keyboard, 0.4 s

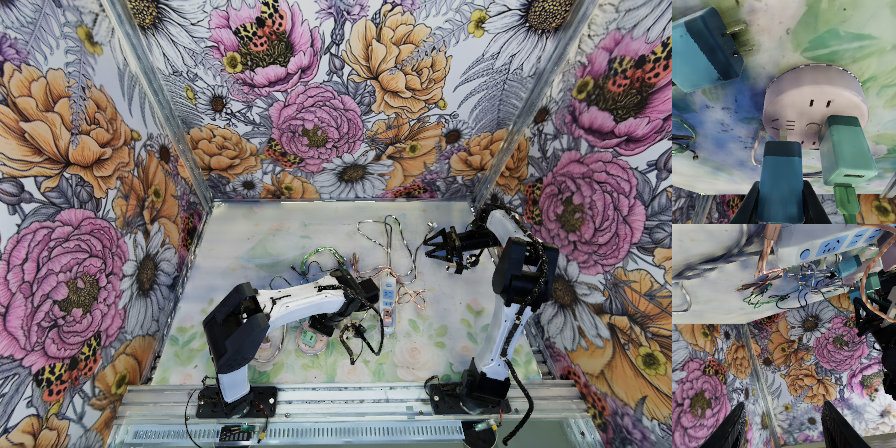R 292 717 508, -93 37 4, -15 -27 -95, 52. L -47 794 314, -36 92 18, -34 5 -94, 26. Camera 887, 1 76 64, 100 -1 0

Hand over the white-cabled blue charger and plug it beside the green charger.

L> x26
